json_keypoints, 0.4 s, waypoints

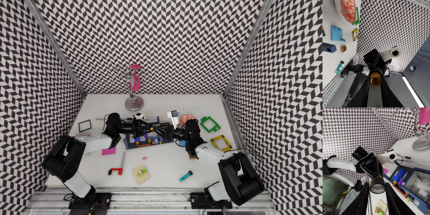R 289 -36 216, 27 96 -5, 67 -23 -71, 36. L 299 0 213, 0 -100 0, 26 0 96, 21. Camera -107 -60 880, 63 0 -77, 0 -100 -1
{"right": {"points": [256.8, -151.4, 223.0, 270.5, -29.6, 236.3, 308.3, -42.5, 196.6]}, "left": {"points": [299.0, 120.1, 212.4, 304.0, 0.2, 232.2, 293.2, 0.1, 193.1]}}

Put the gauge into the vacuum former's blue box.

{"right": {"points": [256.9, -151.6, 221.6, 272.8, -30.5, 232.3, 306.1, -42.1, 196.7]}, "left": {"points": [299.1, 119.8, 213.1, 302.8, -0.2, 227.2, 295.2, -0.2, 199.3]}}
